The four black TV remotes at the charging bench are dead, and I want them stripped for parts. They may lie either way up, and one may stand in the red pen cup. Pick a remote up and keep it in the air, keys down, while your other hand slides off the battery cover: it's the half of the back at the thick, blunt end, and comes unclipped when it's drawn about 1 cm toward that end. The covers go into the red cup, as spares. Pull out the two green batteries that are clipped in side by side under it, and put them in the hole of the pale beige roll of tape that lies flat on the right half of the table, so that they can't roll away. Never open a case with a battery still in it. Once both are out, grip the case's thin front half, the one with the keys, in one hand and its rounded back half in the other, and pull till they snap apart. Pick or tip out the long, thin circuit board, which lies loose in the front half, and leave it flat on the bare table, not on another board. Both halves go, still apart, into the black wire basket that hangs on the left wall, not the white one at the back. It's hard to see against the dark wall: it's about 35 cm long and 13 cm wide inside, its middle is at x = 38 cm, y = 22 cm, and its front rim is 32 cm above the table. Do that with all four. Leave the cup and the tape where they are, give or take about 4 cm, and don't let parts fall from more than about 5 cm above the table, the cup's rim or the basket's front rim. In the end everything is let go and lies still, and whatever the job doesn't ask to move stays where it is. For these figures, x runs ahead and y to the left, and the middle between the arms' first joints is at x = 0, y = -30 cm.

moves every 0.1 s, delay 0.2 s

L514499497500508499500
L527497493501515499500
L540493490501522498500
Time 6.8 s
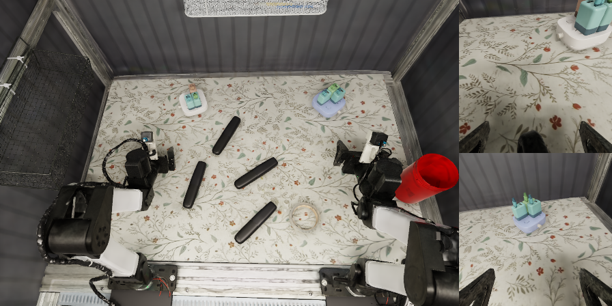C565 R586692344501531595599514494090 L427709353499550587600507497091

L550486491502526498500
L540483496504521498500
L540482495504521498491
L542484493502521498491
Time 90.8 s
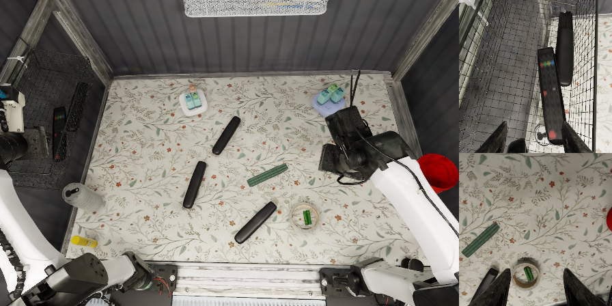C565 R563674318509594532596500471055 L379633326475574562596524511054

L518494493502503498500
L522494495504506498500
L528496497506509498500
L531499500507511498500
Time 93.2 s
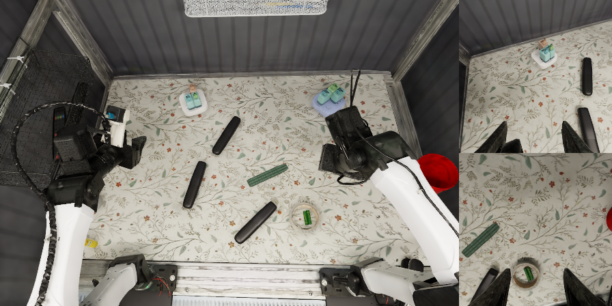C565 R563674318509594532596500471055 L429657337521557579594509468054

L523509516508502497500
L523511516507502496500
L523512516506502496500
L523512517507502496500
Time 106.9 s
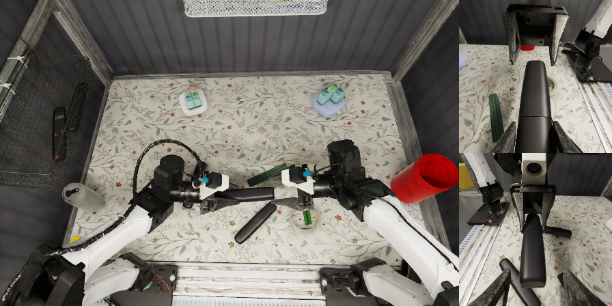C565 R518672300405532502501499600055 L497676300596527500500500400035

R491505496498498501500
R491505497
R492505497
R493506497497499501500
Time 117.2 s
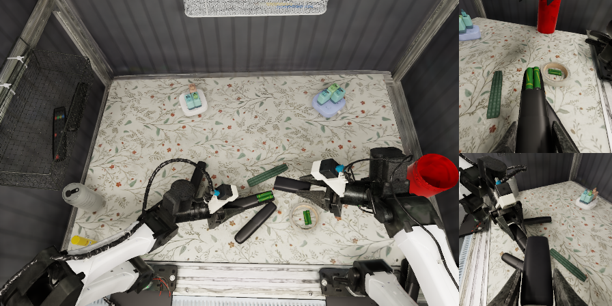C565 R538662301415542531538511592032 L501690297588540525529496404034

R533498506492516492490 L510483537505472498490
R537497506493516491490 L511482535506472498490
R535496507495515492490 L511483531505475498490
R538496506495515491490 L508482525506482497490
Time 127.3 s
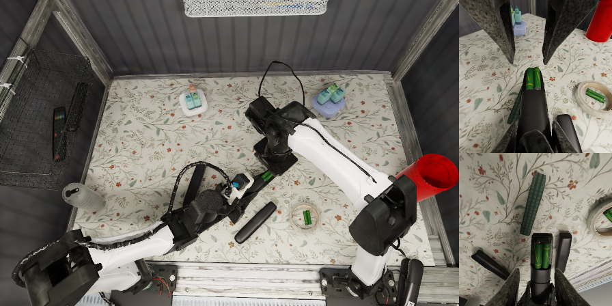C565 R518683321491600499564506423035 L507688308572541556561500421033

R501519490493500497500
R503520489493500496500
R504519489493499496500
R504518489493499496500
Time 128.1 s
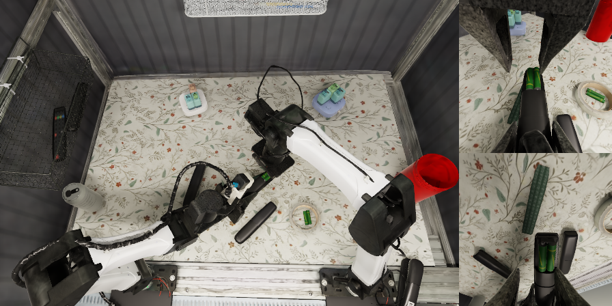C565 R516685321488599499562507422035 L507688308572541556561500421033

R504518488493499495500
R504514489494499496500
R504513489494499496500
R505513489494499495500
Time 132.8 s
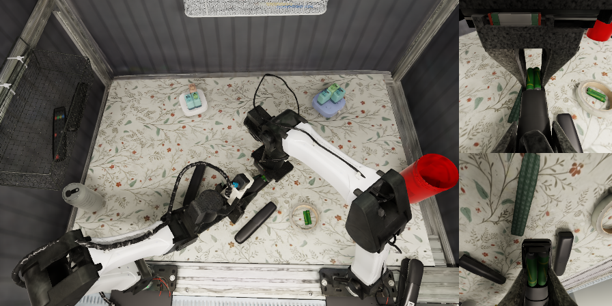C565 R517691318489599491564500423020 L507689308572542556561500421033

R500491500495500505490
R500491500495499505490
R499491500496499505490 L499502500
R498491499496499505490 L499504500
R498491499496499505490 L498505499
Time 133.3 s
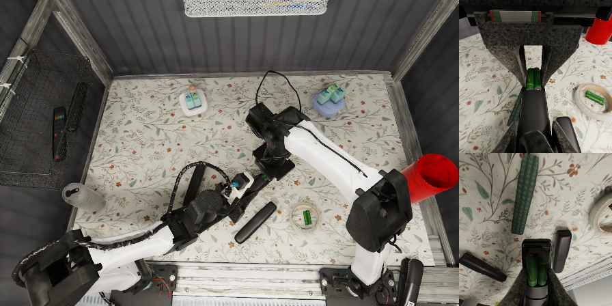C565 R517689318488599490564500423020 L507687308573540556561500421033

R498492499496499505490 L499506498498500502490
R497493499497499504490 L498507499498500503490
R497495499497499504490 L498508499498500503490
R497495499497499504490 L498508499498500503490
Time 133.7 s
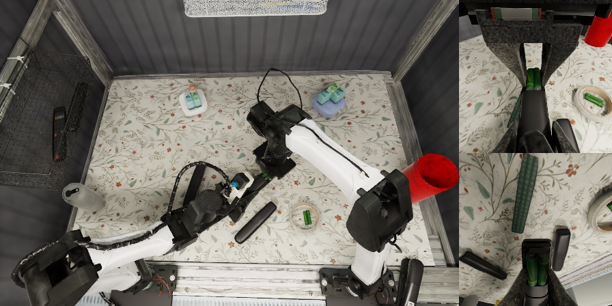C565 R518688318488599490564500423020 L507686308573539556561500421033

R497495499497499504490 L498508498498500503490
R497495499497499504490 L498507499498500503490
R497496499497499504490 L498508499498500503490
R496497499498499504490 L498509498498500503490
R496498498499499503490 L498509498498500503490
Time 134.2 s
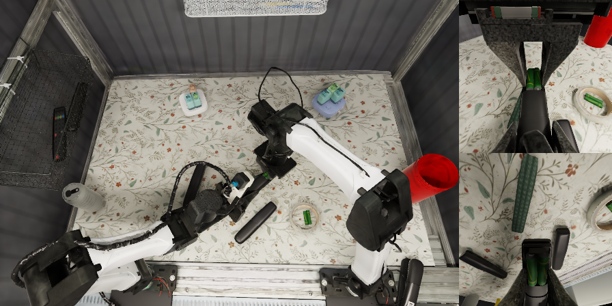C565 R518688318487598489564500423020 L508686308573538556561500421033

R496498499 L497509498498500503490
R497498499 L497509499498500503490
R497498499 L497509498498500503490
R497498499 L498508498498500503490
R497498499 L498508498498500503490
R497498499 L497508499498500503490
R498498499 L497507499
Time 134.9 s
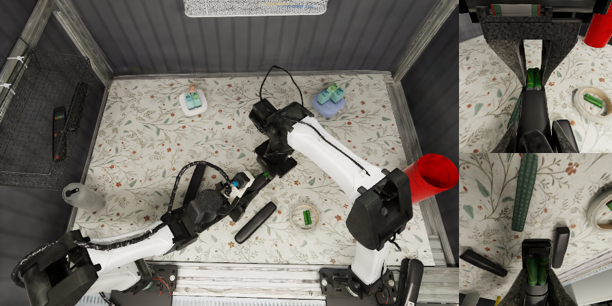C565 R518688318486598487564500423020 L508686308573539556561500421033

R498498500 L498506499
L502496500
R502501501 L508481505506500492490
R503502501 L510474507507500490490
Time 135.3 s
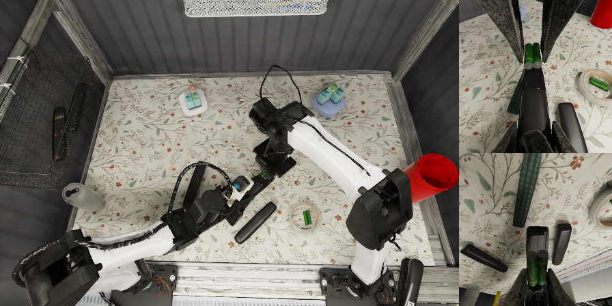C565 R517687318483598487565501424019 L504694306568550553561501421033

R503502501 L510474507507500490490
R503502500 L509476507507500491490
R502502500 L508478506506500492490
R502502500 L507481505505500493490
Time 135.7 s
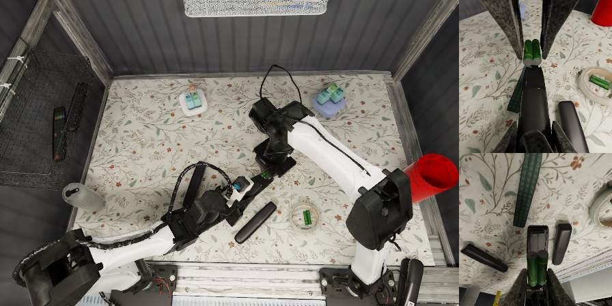C565 R517686318483598487565501424019 L505693306569549553561501421033

R502502500 L505485504504500495490
R502502499 L504489503503500496490
R501501499 L502492502
L501496501
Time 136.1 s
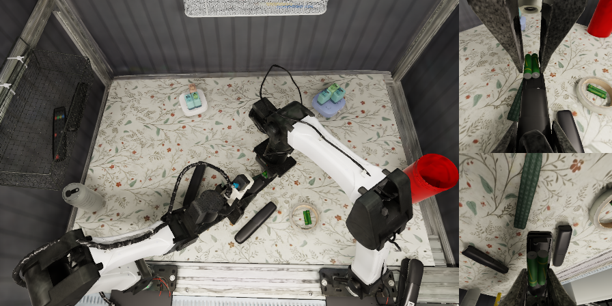C565 R517687318484598488564501423019 L506689307572543555561500421033

L501498500
hold
hold
hold
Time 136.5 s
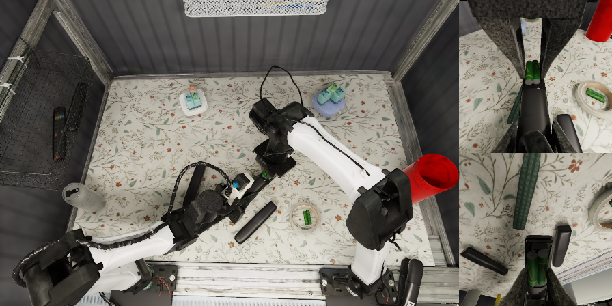C565 R517687318484598487564501423019 L507689308572542556561500421033

R502493500
R503487502
R508482506
R513477512
R515482511500496499490
R513489506500492498490
R514499496500485497490
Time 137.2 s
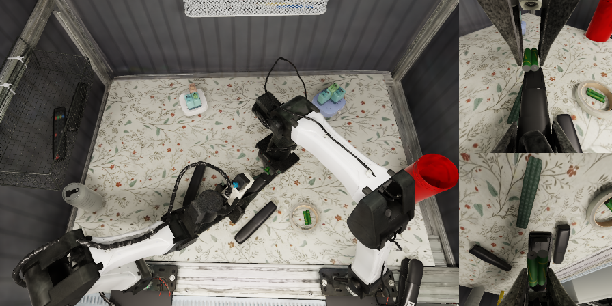C565 R519682321483598489563503422019 L507689308572541556561500421033

R516504491502479496490
R521510484503476496490
R523512478505474496490
R524515476506474498490
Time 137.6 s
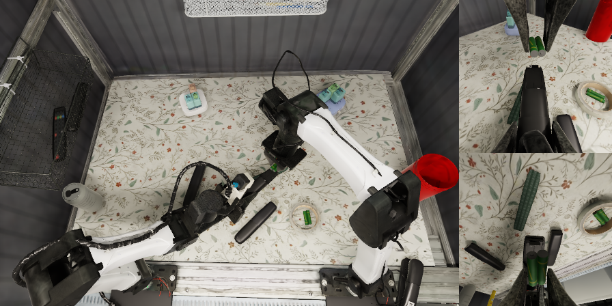C565 R524681320486598488571502430019 L507688308572541556561500421033

R522517476508474499490
R513514486507480500490
R511516487507480499490
R511520485507479499490
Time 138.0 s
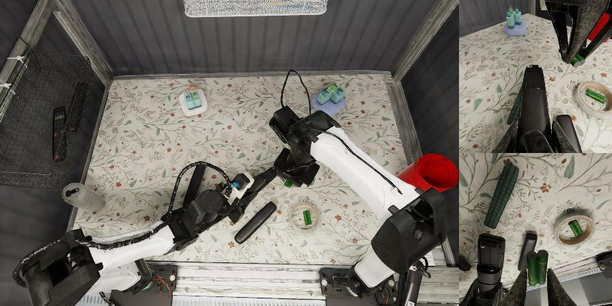C565 R533685309492599489585501447019 L507688308572541556561500421033

R511520484505482499490
R512520482505481499490
R511521483507479500490
R509520485505482499490
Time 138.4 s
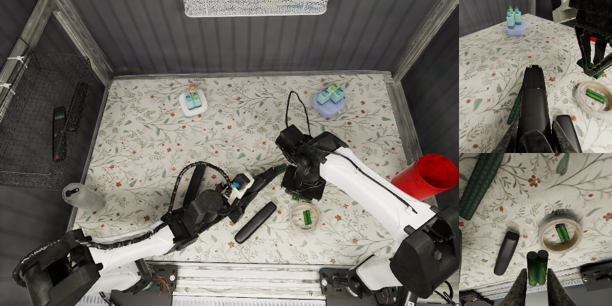C565 R538691301495600492592501461019 L507688308572541556561500421033

R508521486506480499490
R507522488507479499490
R507524487506478498490
R506520490506479498490
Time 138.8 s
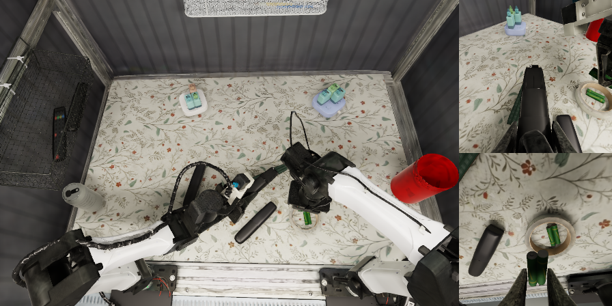C565 R542697294497600496597502477019 L507688308572541556561500421033

R501514499506482499490
R499512502505484499490
R498508504503488499490
R498507504502490499490
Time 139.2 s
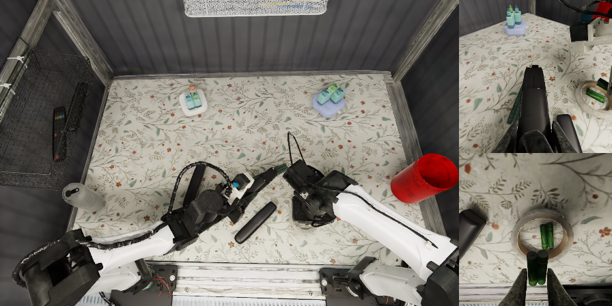C565 R545702289499600500600501495019 L507688308572542556561500421033

R498514503501493499490
R498520502501495499490
R499522501500496499490
R497521502500497499490
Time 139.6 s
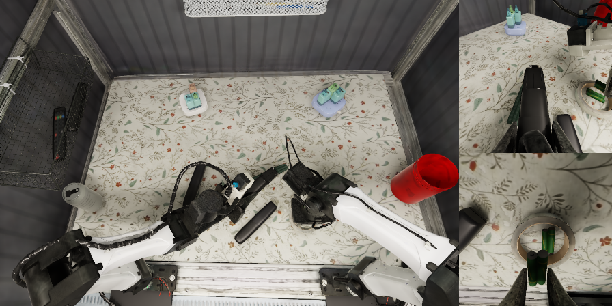C565 R545704290499600503600501502019 L507688308572542556561500421033

R497519503500497499490
R497517503
R497515502500497499490
R498514502499497499490
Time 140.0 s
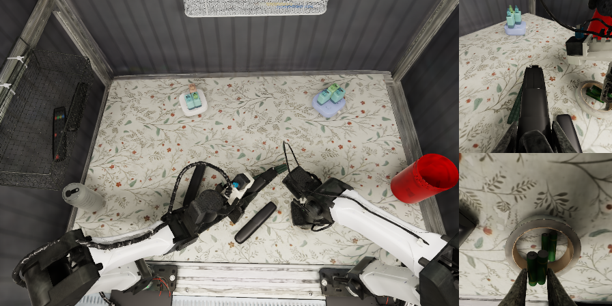C565 R545709289499600503600500503019 L507688308572542556561500421033

R498514501499497498490
R499514501499497498490
R499514501499498498490
R499512500499498498490
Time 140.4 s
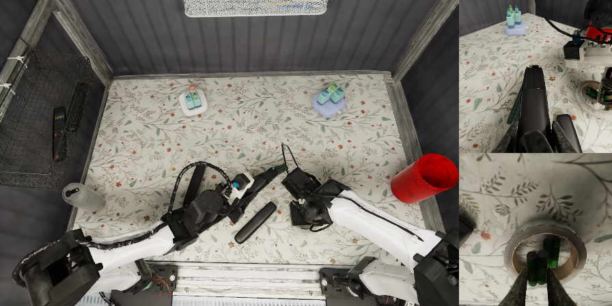C565 R545711290499600504600501503019 L507688308572542556561500421033

R499509500499498498490
R500508500499498498490
R500507499498498498490
R501507499498498498490
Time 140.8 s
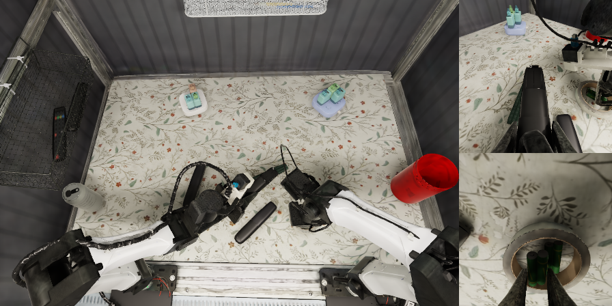C565 R545713290499600504600501503019 L507688308572542556561500421033

R501507499498498498490
R500506499
R500504499
hold
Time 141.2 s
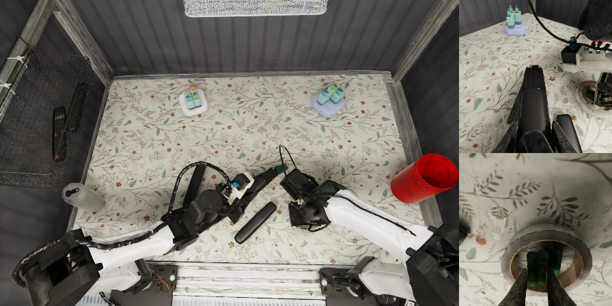C565 R545714290500600503600500504019 L507688308572542556561500421033

hold
hold
hold
R500500500500500500514 L496490498502506497490
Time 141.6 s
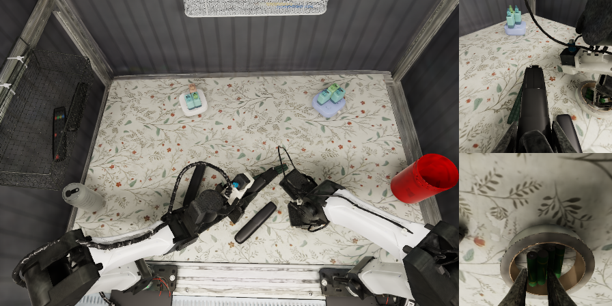C565 R545715290500600503600499505019 L507688308572542556561500421033

R500500500500500500511 L492480495503512494490
R500489500500500500509 L490473491505518492490
R501478500 L487475488505521492490
R500469501 L488484482504524494490
R498462503 L490488479503526494490
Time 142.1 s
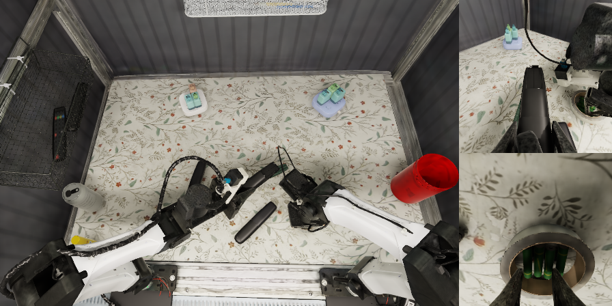C565 R545714289501600502600499505029 L505678309580532552555499416033

R498468502503498504500 L491488477503527494490
R499478500504496505500 L492486476503528494490
R498482499508491510500 L492484475504528493490
R496482501511488514500 L492480475504528492490
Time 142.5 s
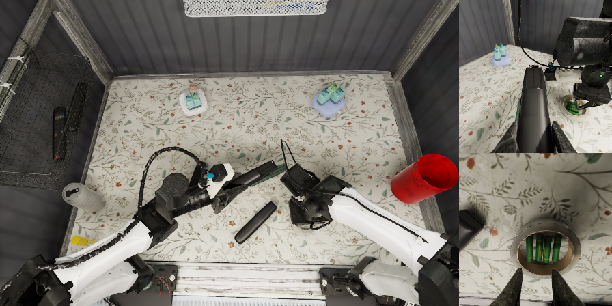C565 R544707290499600504600500506029 L500670307590521537538498408033

R493481501512486517500 L493478477505526492490
R487478505514485519500 L494474479506524491490
R483477507514483519500 L496475482507521492490
R480476508515483520500 L497480485506518493490
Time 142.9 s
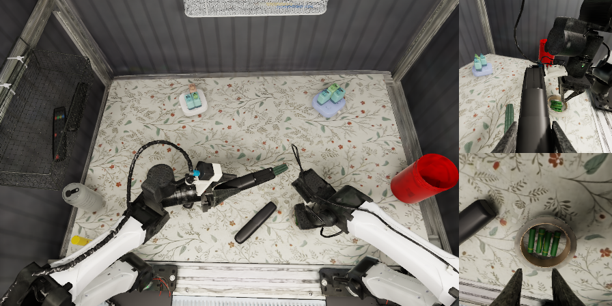C565 R545702289488598514598509518029 L497665304597514518519497402033

R478474509515482520505 L497488488503514495490
R476472509516482521505 L498494491501511497490
R474469509516482521507 L498500495499507498490
R473468509516482522500 L499502497499505499490
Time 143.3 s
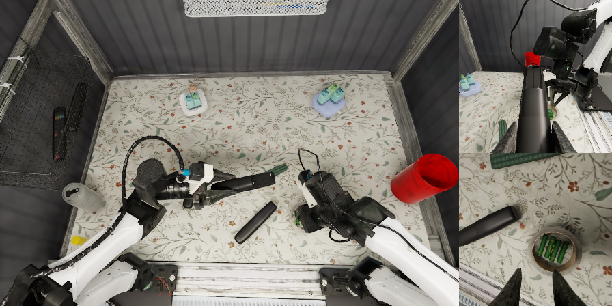C565 R542697291471593524592520534032 L496657300600506505504503400033

R471465510517481522505 L499504499498503500490
R470464510518481522500 L499505500497502500490
R469462509518480523506 L499506501497502501490
R468460509519480524500 L499506501497502501490
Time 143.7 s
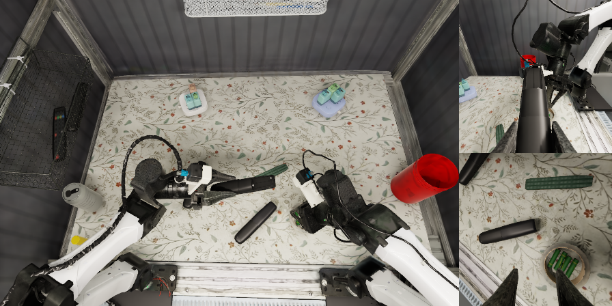C565 R537691292453583530582528551039 L496656299600504501501504400033

R468459509519481524506 L499506501
R468457508520480524500 L499504501
R468456508520480524505
R469455508521480525500
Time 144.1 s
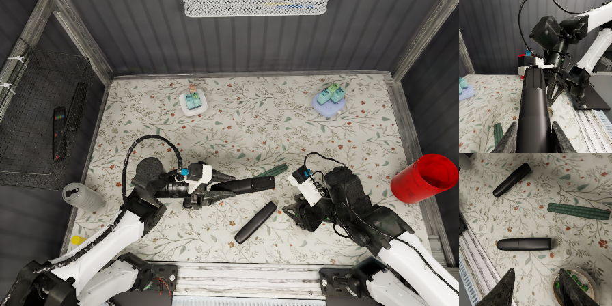C565 R531685295435570531567533566047 L495657299600504499499502400033

R470456507521480525505
R471457506521480524500
R472457505522480524506
R473456504522480525500
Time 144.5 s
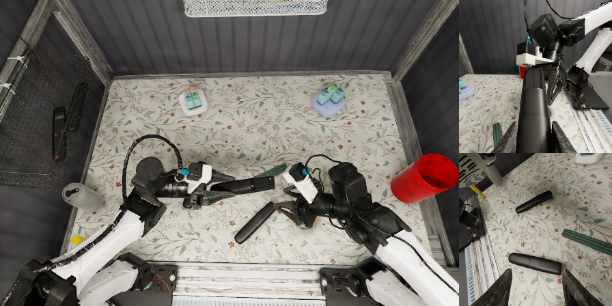C565 R524678297420553528550533580053 L495657299600504499498502400033

R475458503523480525500
R477458502523480525500
R480459501524480525500
R482459499524480525500
